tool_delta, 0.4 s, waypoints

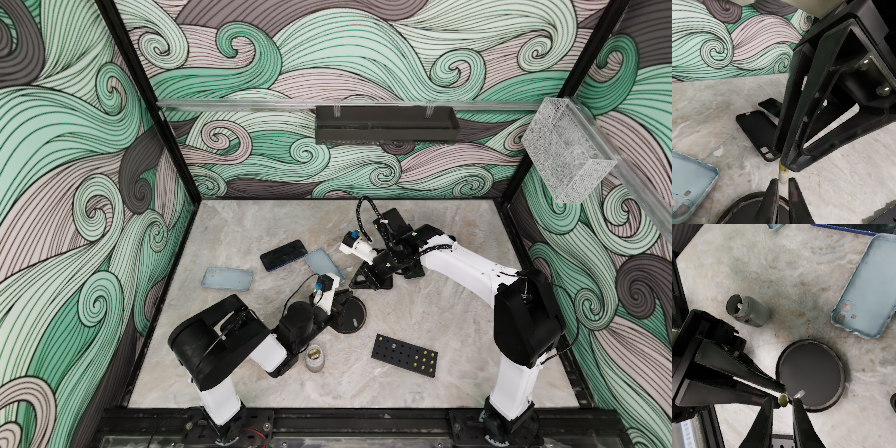R 51 757 438, -65 76 -5, 42 42 80, 15. L 33 782 421, 69 15 71, 73 -21 -65, 9. Camera 908, 0 77 64, 100 0 0

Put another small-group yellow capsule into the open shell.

R506494489499503498513 L493498500501497500498
